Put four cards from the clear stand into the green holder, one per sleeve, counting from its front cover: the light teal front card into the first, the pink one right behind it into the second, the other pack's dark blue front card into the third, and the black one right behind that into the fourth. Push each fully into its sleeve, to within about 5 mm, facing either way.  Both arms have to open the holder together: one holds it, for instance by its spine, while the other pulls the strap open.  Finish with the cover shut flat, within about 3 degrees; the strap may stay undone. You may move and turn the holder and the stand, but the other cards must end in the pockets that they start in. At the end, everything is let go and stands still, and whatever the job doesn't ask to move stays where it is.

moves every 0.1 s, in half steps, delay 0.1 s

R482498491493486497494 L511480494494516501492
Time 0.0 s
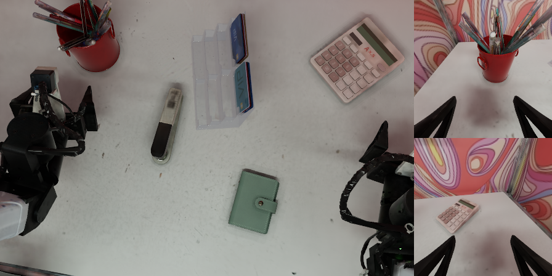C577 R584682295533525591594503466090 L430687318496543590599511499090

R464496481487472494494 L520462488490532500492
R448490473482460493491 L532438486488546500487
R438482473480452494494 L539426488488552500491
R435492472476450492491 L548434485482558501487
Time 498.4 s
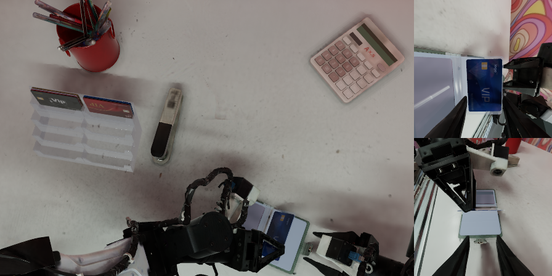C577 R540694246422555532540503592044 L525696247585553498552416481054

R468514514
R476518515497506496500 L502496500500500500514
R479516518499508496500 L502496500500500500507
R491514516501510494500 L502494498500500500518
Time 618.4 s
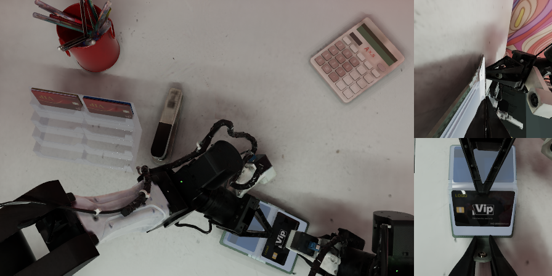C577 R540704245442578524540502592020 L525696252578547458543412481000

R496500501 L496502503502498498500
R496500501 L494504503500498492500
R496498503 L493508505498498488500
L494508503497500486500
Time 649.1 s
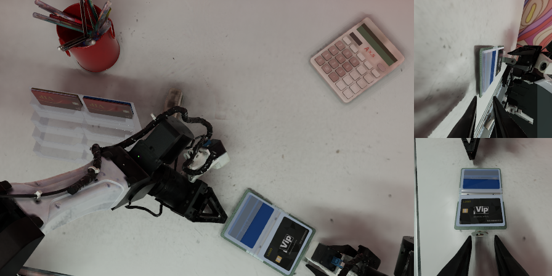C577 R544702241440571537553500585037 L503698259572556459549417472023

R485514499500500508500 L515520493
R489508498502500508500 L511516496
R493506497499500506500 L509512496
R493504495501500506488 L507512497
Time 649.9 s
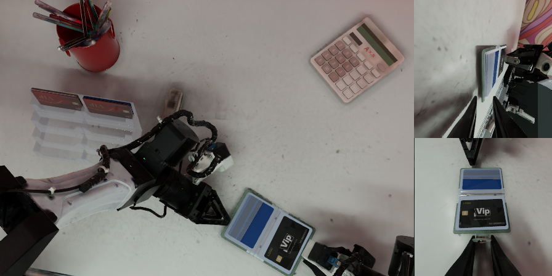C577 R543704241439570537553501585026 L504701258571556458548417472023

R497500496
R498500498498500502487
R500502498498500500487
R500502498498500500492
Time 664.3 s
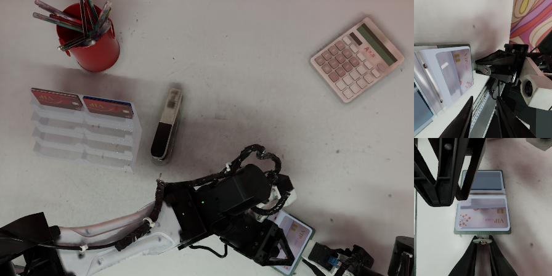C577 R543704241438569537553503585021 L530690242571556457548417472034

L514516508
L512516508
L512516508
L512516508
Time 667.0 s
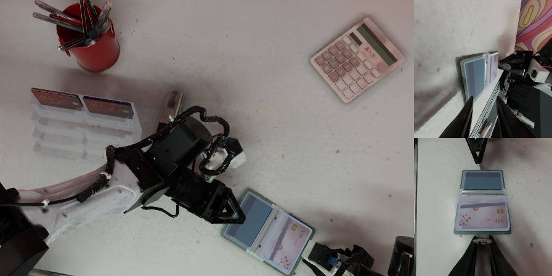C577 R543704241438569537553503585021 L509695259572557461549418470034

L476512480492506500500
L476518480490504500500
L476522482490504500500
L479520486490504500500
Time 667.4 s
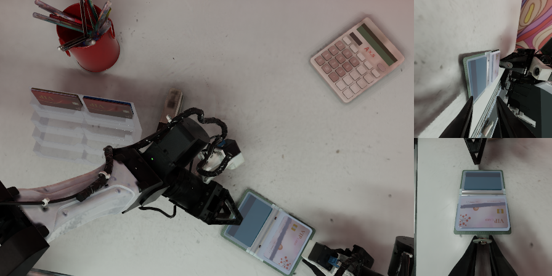C577 R543704241438569537553503585021 L508696259572557460549418470034

L481512487492504500500
L483504487493504497500
L485502485493504497500
L485502485491504498500
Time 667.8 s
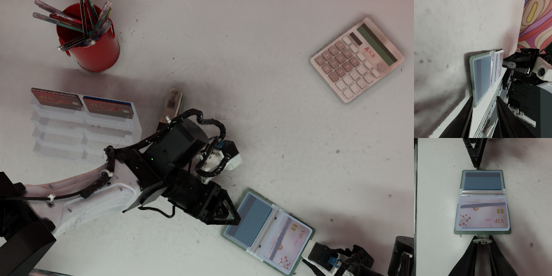C577 R543704241438569537553503585021 L508698259571558460549418470034

L483502485491504498500
L485502487492504500500
L490500490
L494500491
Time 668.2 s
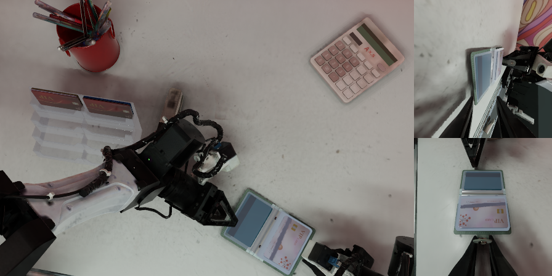C577 R543704241438569537553503585021 L506698258572555458547417471034

L495502493
L495502497
L498502498
hold
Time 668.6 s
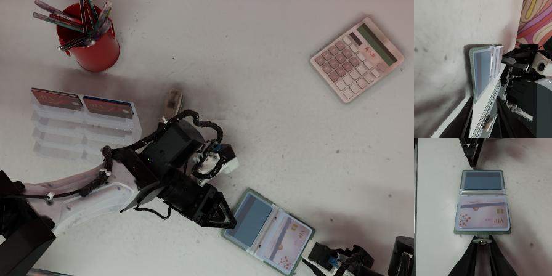C577 R543704241438569537553503585021 L506698257571555456547417472034

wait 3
L502504502
L502506502
L502510502
L504512501
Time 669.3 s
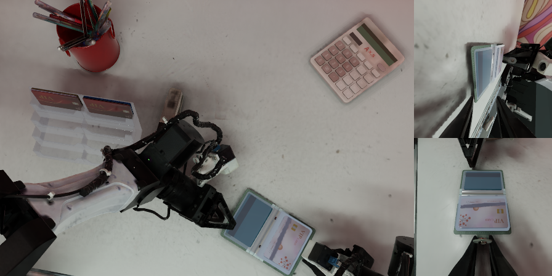C577 R543704241438569537553503585021 L505698257571555456548417473034

L504512501
L507512503
L507512503
L508512500
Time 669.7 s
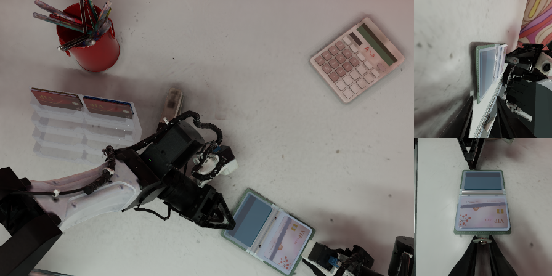C577 R543704241438569537553503585021 L505700257570556455549417473034

L506510501
L506506501
L506504501
L506502501
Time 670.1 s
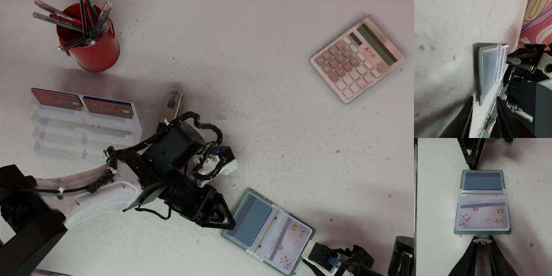C577 R543704241438569537553503585021 L506701257570555456548417473034

L504502501
L502502502
hold
hold
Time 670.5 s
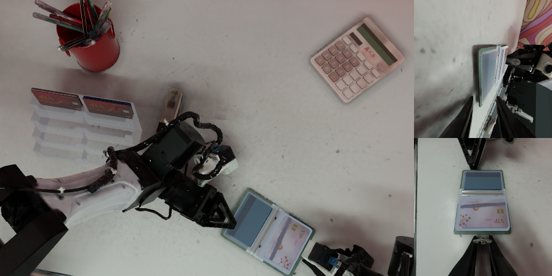C577 R543704241438569537553503585021 L506701257571555456548417473034

L506502499
L511500494
L517500491
L520500488
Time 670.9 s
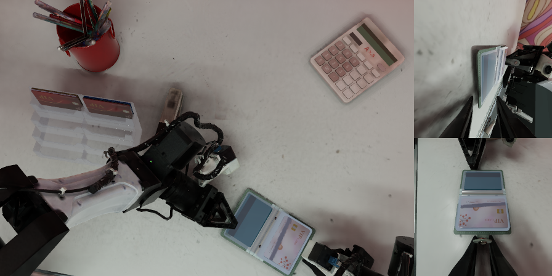C577 R543704241438569537553503585021 L507701257571555456548416473034

L521500492
L523500493
L524494495
L524490497
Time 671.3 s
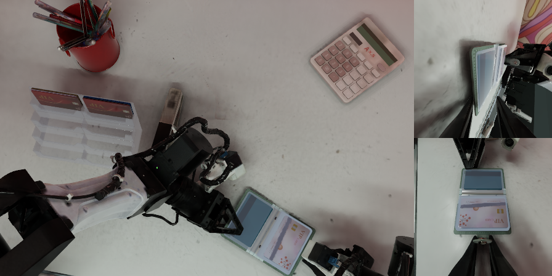C577 R543704241438569537553503585021 L509701254571555455548416474034

L522480500506498501500
L523470502506496499500
L527460503506498499500
L529450503507498497500
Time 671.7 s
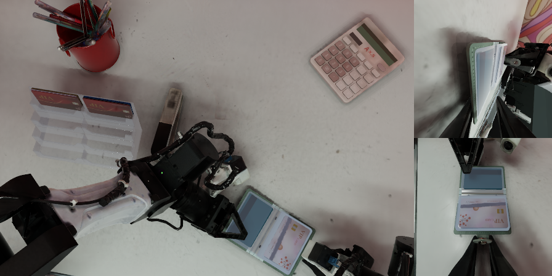C577 R543704241438569537553503585021 L511701252570555455550417475034

L535440501509498496500
L534436497507498497500
L529446501507498497500
L519458504506496497500
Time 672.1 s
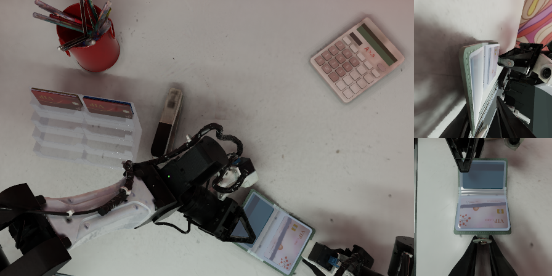C577 R543704241438569537553503585021 L515697250570555455549417474034

L510468510506496497500
L508470511506496497500
L508470509507498497500
L508470509507498497500
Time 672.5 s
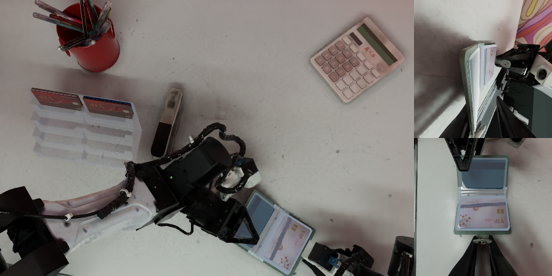C577 R543704241438569537553503585021 L516696250570555455550417475034

L508472509507500497500
L507480507506500497500
L505492503
hold
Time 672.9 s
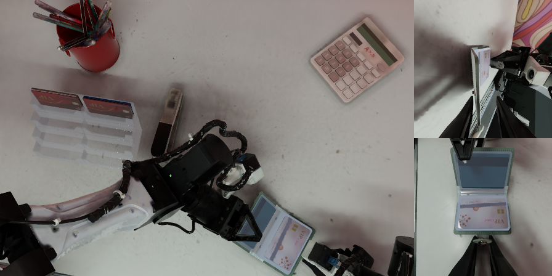C577 R543704241438569537553503585021 L517692252571556457549417473034

hold
hold
L511494492
L524486485
L535482479
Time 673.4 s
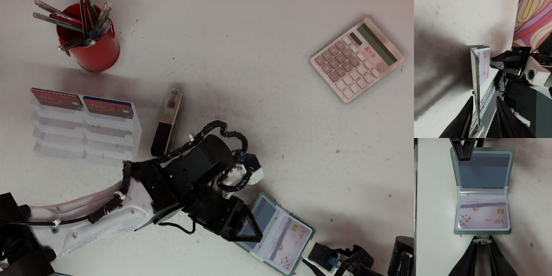C577 R543704241438569537553503585021 L517692251571556457549417472034

L541478480
L543484481
L544488483
L546498485
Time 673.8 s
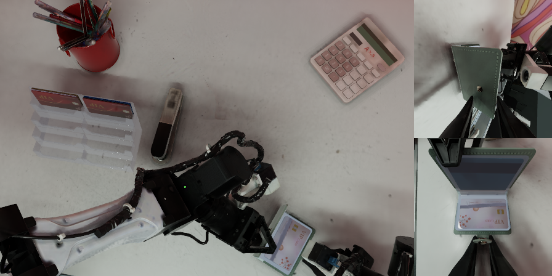C577 R543704241438569537553503585021 L523689246570556456548417471034

L544508487
L536516495498494500500
L530528498498494500500
L527530501498494500500
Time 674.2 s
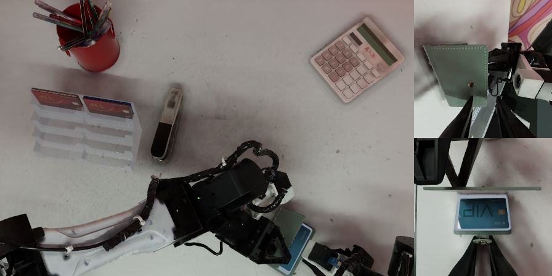C577 R543704241438569537553503585021 L528687243570556456548417471034

L527528501
L525524503
L523522504
L523524504
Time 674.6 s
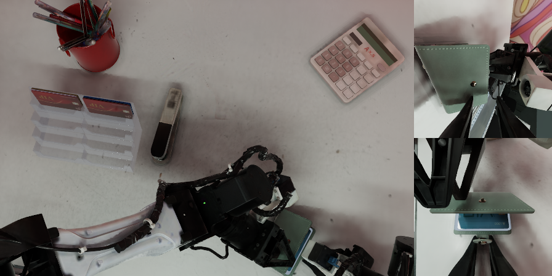C577 R543704241438569537553503585021 L530689242570556457549417471034

L523528502
L523528502
L519524504
L516518507
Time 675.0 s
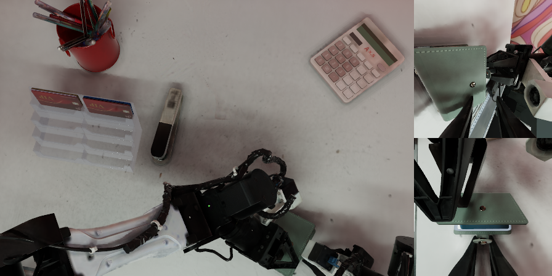C577 R543704241438569537553503585021 L532691241570556457549417471034

L512514508
L512514508
L509516506
L509516506
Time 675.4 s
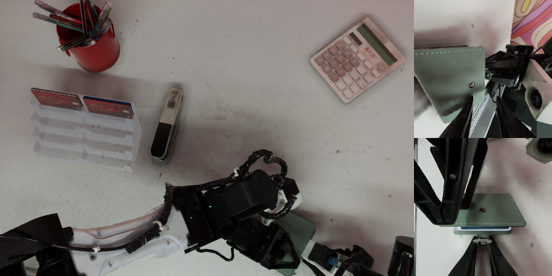C577 R543704241438569537553503585021 L532692241571556457548417472034

L507514505
L505508505
L505502503
L503498504
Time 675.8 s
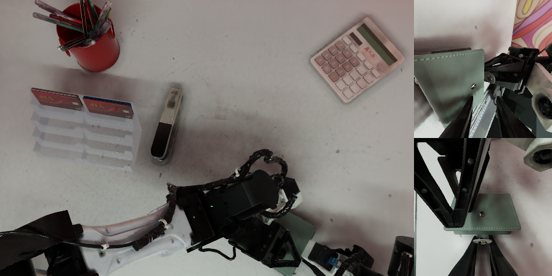C577 R543704241438569537553503585021 L533694241571556457549417472034

hold
hold
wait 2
L500510498
L504520497
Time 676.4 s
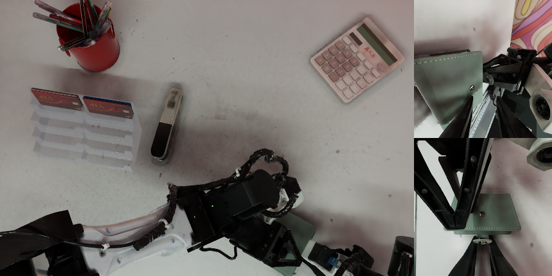C577 R543704241438569537553503585021 L534693242572556458548417472034

L504518497
L503520495500500500492
L503514495500500500492
L503514495
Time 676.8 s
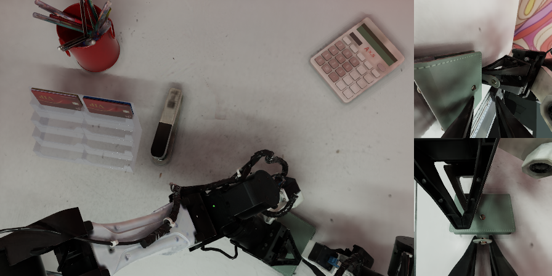C577 R543704241438569537553503585021 L534696242572556458548417472027

L501516494
L501518494
L501518494
L498522492
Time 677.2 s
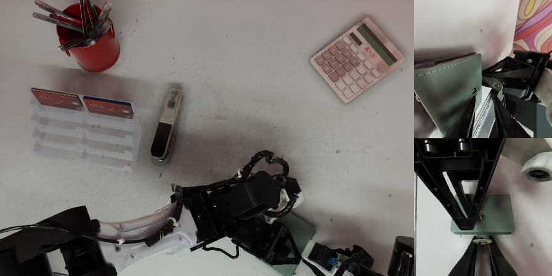C577 R543704241438569537553503585021 L535697242572555458548417472026

L497520493
L494520491
L492520491
L490520492
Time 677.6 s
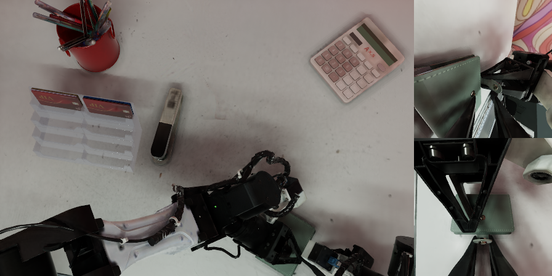C577 R543704241438569537553502585021 L536698242573554458546416472026

L490520492
L490520490499502506500
L490518492499502506500
L490518492499502506500
L490518492499502506500
L490518492499502506500
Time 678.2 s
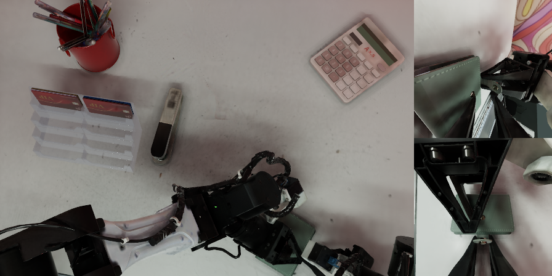C577 R543704241438569537553502585021 L536698242573554458546416472026

L490518492499502506500
L490516492
L490516492
L490516492
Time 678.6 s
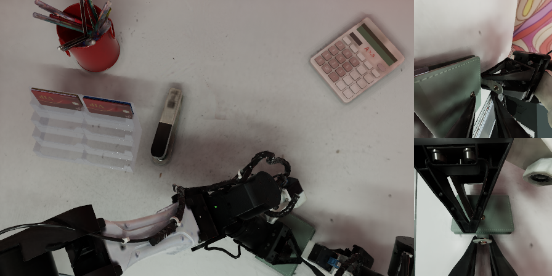C577 R543704241438569537553502585021 L536698242573554458546416472026

L490516492
L485508499
L478500504
L463488511
L449476520499500506500
L431464523497500507500
L423452531497500507500
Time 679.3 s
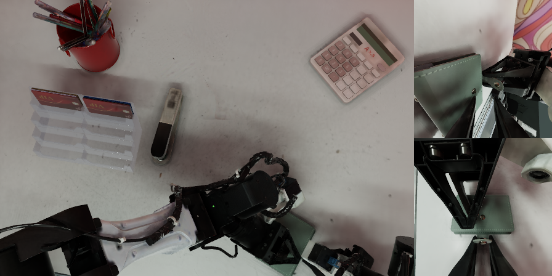C577 R543704241438569537553502585021 L533698242572555458547417470026

L445452523
L470454512
L488456500498506490500
L494456499498504488500
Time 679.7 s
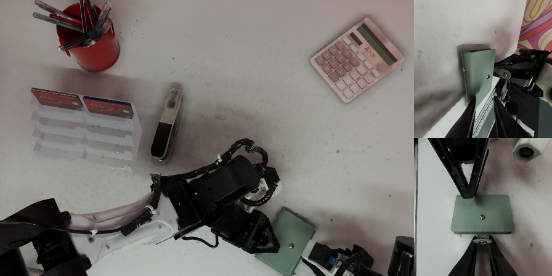C577 R543704241438569537553503584021 L525698247569560459553420472026

L500452500498504488500
L500450500498504488500
L502454502500504488500
L503466504500502490500
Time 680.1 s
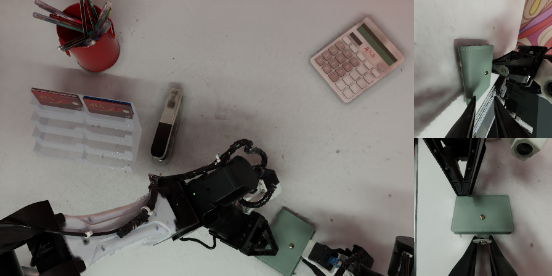C577 R543704241438569537553503584021 L524695245569558457551419472026

L503482506501500494500
L501496504
hold
hold
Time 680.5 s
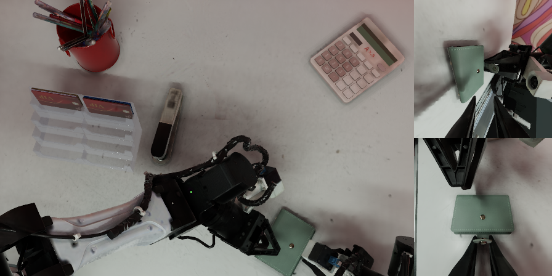C577 R543704241438569537553503584021 L525692246571556457548417472026

hold
R502500500502500498514
hold
R502500498500500498496
R501496504504498499487
R500494508506498499493
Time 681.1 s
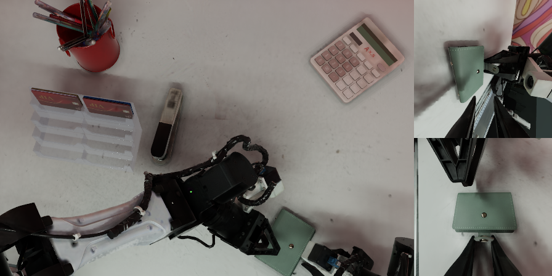C577 R543705240438570536554505584024 L525692246571556457548417472026

R500494508
R500494508
R500494508
R499494506504500501519 L486482503506500509519
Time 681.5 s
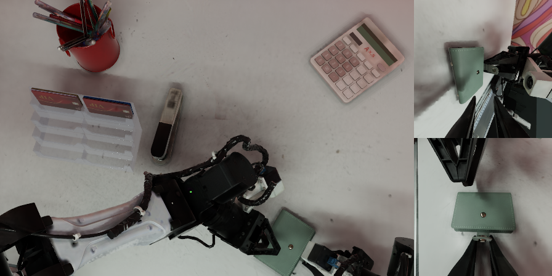C577 R543705240438570536554504584022 L525692246571556457548417472026

R499494506504500501519 L471464506510500518519
R508486500504500501512 L457446508515500526533
R519480492 L453436511518498529523
R527468483498502498509 L447444510519498535535
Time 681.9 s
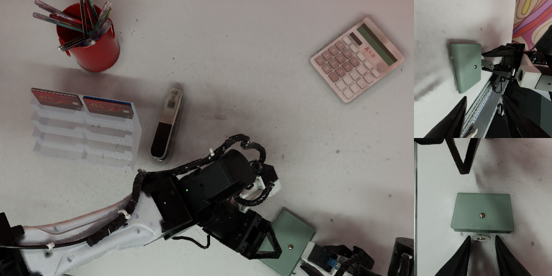C577 R543704241439570537554502584040 L522685246568561459551420468060

R528458478496502499508 L438458506516498542523
R525450471491504496524 L447484502511498537513
R521454461485506497520 L459502498505500527500
R516462458481508496511 L471514495502500520500
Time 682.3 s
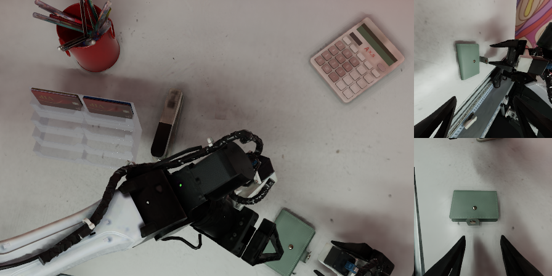C577 R549697241444571542557497582062 L517676248562570465559429462089

R515472460479508496522 L481512498501500516500
R513480463479508496522 L488506500502500512500
R512484469481508496512 L492504500502500510500
R511486473483508495500 L496502501501500506500
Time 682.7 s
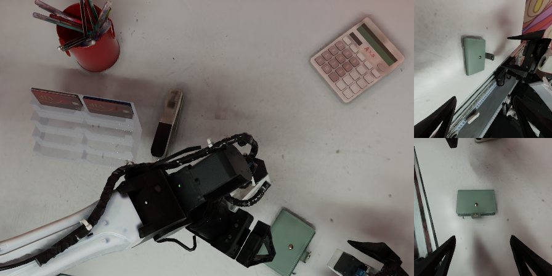C577 R552691237448575541560498580089 L514677248557574465564433462089

R512486477485508497500
R513486481487508496500
R510490486489506498500
R506492489491504498500
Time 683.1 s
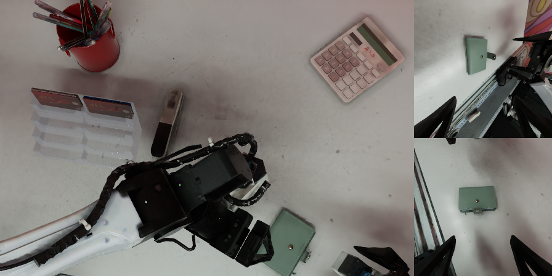C577 R554690235450577540562499578089 L514677248556575466565434461089

R504496491494502499500
R505496493494502499500
R503494495
R503494495
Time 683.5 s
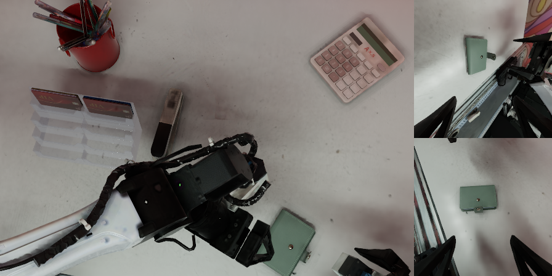C577 R554689235451578539562500578089 L514677248556575466565434461089

R503496495
R501500496
hold
hold
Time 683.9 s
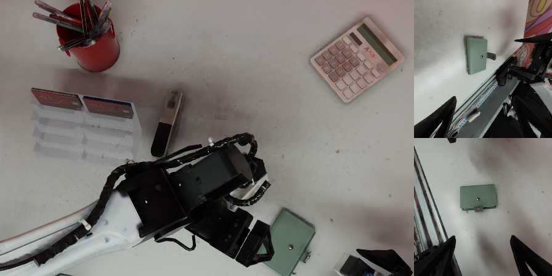C577 R554689234451578538563501578089 L514677248556575466565434462089

hold
hold
hold
hold
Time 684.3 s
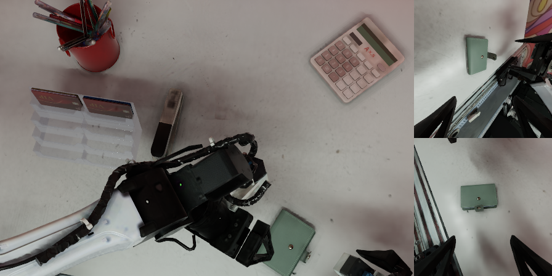C577 R554689234451579538563502578089 L514678248556576466565434462089

hold
hold
hold
hold
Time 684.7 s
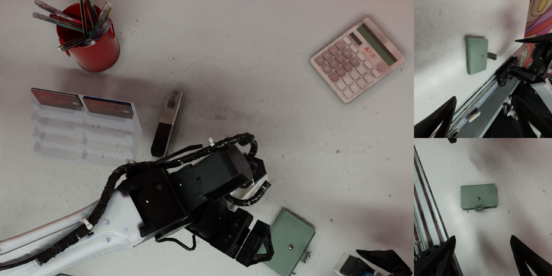C577 R554689234451579538563502578089 L514678248556576466565434462089

hold
hold
hold
hold
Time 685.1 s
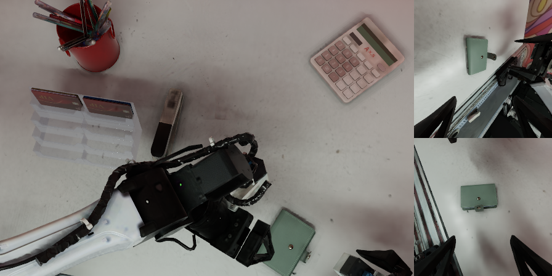C577 R554689234451579538563502578089 L514678248556575466565434462089

hold
hold
hold
hold
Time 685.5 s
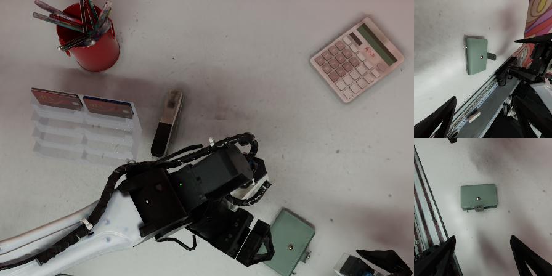C577 R554689234451579538563502578089 L514678248556575466565434461089

done
